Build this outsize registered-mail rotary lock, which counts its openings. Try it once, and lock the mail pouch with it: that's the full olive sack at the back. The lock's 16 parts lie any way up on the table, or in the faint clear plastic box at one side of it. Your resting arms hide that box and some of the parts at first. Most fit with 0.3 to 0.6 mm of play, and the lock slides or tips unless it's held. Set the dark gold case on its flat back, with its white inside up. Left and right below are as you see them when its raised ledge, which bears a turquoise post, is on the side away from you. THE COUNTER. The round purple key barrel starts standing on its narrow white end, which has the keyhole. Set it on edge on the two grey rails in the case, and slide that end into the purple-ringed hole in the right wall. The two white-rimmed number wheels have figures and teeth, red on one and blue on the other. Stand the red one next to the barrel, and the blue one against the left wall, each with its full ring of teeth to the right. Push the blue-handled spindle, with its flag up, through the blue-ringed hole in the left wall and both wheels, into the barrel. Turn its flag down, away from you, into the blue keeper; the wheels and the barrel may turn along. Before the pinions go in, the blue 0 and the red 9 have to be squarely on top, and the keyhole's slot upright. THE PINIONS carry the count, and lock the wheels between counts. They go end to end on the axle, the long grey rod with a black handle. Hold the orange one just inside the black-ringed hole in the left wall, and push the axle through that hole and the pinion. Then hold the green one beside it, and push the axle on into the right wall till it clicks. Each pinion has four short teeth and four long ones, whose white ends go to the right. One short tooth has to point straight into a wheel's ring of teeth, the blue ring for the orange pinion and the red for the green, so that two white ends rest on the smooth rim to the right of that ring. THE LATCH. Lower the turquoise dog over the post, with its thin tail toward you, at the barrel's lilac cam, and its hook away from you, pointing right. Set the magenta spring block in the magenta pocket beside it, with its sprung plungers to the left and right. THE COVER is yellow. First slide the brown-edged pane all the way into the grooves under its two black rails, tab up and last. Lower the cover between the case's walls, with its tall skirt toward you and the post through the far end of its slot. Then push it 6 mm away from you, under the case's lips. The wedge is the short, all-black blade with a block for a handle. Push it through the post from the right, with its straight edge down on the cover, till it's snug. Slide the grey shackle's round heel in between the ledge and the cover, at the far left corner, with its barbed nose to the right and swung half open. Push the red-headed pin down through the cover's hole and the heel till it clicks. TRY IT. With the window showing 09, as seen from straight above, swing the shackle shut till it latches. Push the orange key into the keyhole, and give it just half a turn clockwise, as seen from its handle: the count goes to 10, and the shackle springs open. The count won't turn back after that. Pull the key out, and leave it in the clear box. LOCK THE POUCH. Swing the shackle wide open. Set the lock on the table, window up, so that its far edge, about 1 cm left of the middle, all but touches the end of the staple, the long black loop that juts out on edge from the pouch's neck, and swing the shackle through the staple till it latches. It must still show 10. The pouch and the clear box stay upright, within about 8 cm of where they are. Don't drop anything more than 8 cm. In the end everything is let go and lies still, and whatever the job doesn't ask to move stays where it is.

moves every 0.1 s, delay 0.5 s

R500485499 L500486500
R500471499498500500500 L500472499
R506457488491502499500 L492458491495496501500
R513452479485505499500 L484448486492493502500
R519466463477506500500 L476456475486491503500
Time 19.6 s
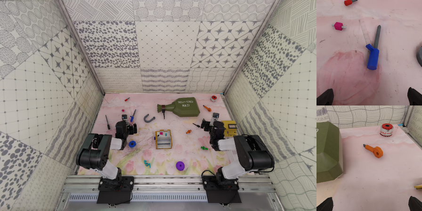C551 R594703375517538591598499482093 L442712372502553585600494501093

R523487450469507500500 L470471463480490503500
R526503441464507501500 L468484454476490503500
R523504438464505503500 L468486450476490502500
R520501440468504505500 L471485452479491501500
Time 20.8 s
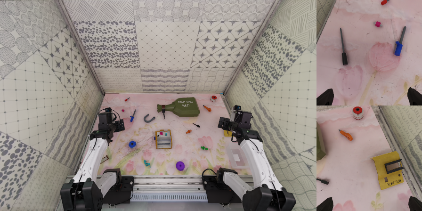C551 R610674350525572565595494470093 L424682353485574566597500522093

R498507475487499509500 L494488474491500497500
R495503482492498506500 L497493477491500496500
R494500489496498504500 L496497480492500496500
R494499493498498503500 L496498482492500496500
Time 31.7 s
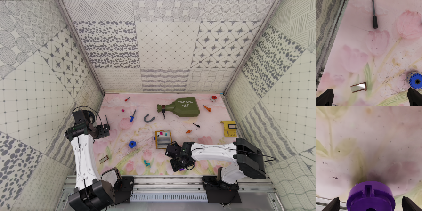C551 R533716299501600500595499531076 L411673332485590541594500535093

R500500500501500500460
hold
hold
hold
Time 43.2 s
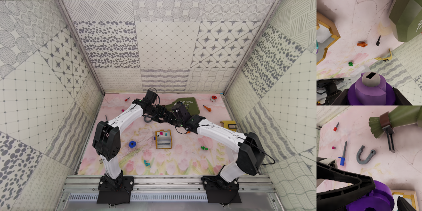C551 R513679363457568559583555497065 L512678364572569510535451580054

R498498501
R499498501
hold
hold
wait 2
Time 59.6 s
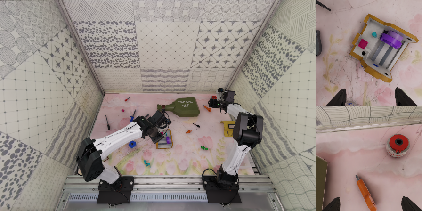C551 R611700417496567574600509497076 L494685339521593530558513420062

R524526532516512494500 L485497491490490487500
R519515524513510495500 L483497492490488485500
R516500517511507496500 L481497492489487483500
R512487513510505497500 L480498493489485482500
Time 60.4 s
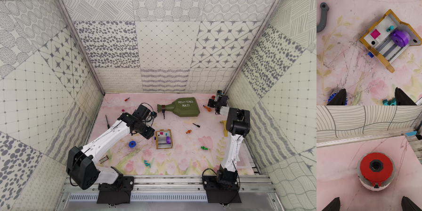C551 R622717434515555582598500482076 L481683341533591524579487440062

R504500504503502499500 L491505496493487479500
R502504502 L498501498497492482500
R501505500 L504501498499495485500
R500504499 L507501499501497486500
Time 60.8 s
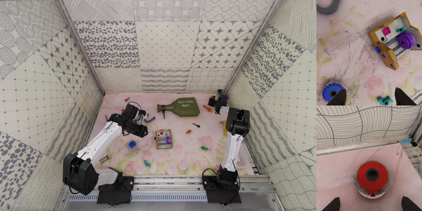C551 R623713436517550585598500480076 L472685341541589521586470459062

R500502499 L506502499501497488500
L504502499501497489500
L504501500502497490500
L504501500502497490500
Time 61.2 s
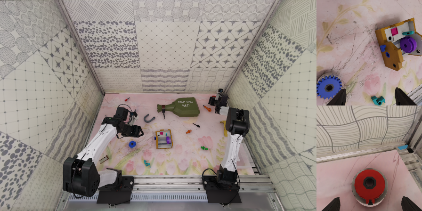C551 R624713437519547586598500478076 L467689340549584521586456475062

L504501500502497491500
L505499500502498491500
L505496499502499492500
L505494499503500493500
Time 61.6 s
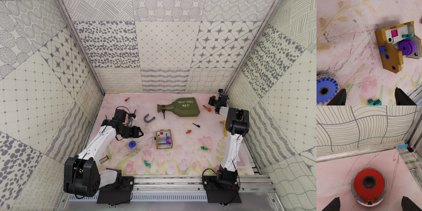C551 R624713437519547586598500478076 L467692340553582522584450481062

L506494498503501494500
L506494498503502495500
L505494497502502495500
L504495498502501496500
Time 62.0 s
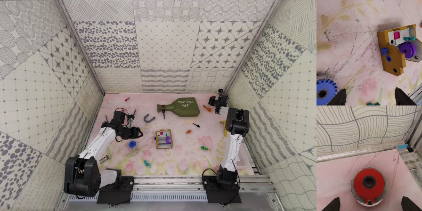C551 R624713437519547586598500478076 L466695340555580523583447485062

L503497498501501497500
L502499499
hold
hold
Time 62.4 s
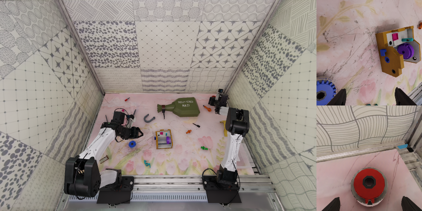C551 R624713437519547586598500478076 L467694341558578524582445484062

hold
hold
R501504505499499500500
R502507509
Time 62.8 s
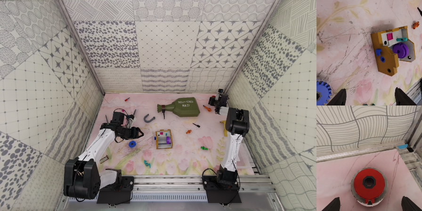C551 R624713437519547586598500478076 L468693340560576524580442483062

R502508513499498500500
R501508511
R501505510
R500503510
R500502510
R500502508
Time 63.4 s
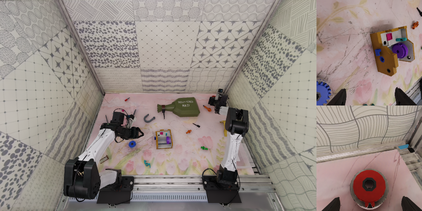C551 R624714439519548586598500478076 L468693340560576524580442483062

R499503507
R499502507
R499501506
R499500504
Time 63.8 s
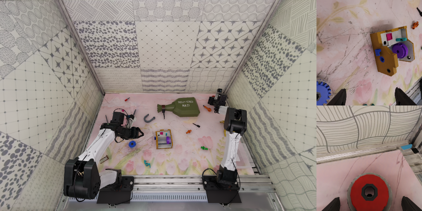C551 R625716442519548586598500478076 L468693340560576524580442483062

R498499503
R498499502
R498499503
R499499502
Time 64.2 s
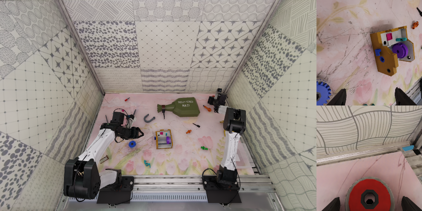C551 R625717443519548586598500478076 L468693340560576524580442483062

R499499502
hold
hold
hold
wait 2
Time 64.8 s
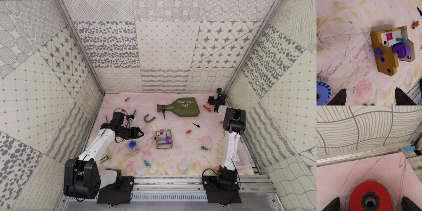C551 R625717444518548586598500479076 L468693340560576524580442483062

hold
R500499500500500500460
R500499500500500500460
R501500500500500500460
R500500500500500500460
R500500500500500500460
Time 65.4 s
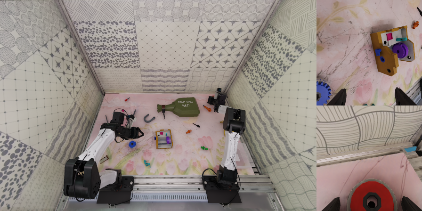C551 R625717444518548586598500480076 L468693340560576524580442483062

R500500500500500500460
hold
hold
hold
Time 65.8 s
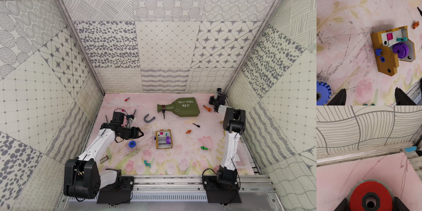C551 R625717444518548586598500480054 L468693340560576524580443483062

hold
R500496500 L507497502507503502512
R500492499 L515494505515506505512
R500477499 L520491508522508506507
R501463499 L522490509525509506500
R493451494500497505490 L518490511525506505500
R486440489500495510490 L516490513524505504500
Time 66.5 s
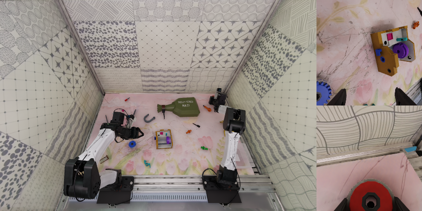C551 R625717444518549586598500480054 L467693340560577524580443483066

R483432489502494512490 L514490512522504503500
R477434485503494514490 L514489513521503502500
R471443481503494515490 L514489512521503502500
R465453476501494516490 L514489511521504501500
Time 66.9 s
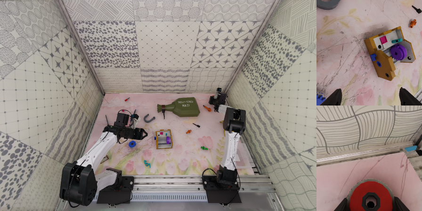C551 R624717443516552584598500481054 L474691342558575533581453464072

R470465480500495514490 L511489510517503501500
R469466479500496514490 L511487510518502500500
R463465477500495514490 L514486510519503500500
R458463472499494515490 L516487509521503499500
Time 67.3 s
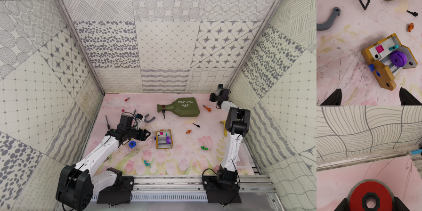C551 R618703440505554584598512487054 L478690344557570543580463453072

R467462479501495511490 L512488508517502499500
R467460480501496511490 L512486509518502498500
R467464477500496512490 L513483510520502497500
R461467471498496514490 L516483509522503497500
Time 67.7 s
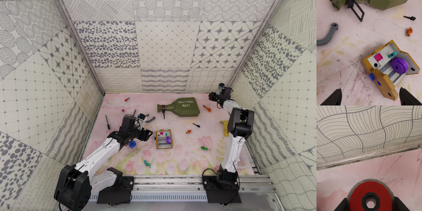C551 R611700434495558581596524489054 L482689346557565550579472446072

R468470476499496511490 L513484508518502497500
R467469476499496511490 L513482509519502496500
R466469474498496512490 L515482510520502496500
R461470469497496513490 L517485508521502496500
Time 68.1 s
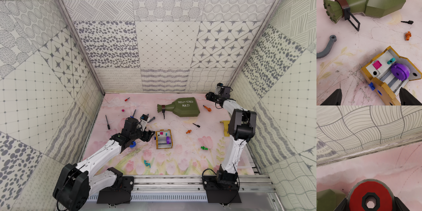C551 R602694428485559579594534492054 L485688348558559556578480440072

R467471474498497511490 L514487507517501497500
R466471474498497511490 L513484508518501495500
R466473473497497512490 L514481509519501494500
R462474468495497513490 L517483508520502494500
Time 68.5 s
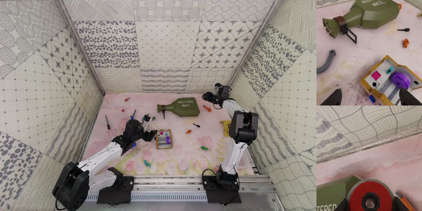C551 R592690422476561575590543494054 L489686349561549562575489435072

R469476473497497511490 L514484505517501494500
R468475473497497511490 L514481506518501493500
R468476471496497511490 L514478506520501492500
R463476467494497512490 L517479506521501491500
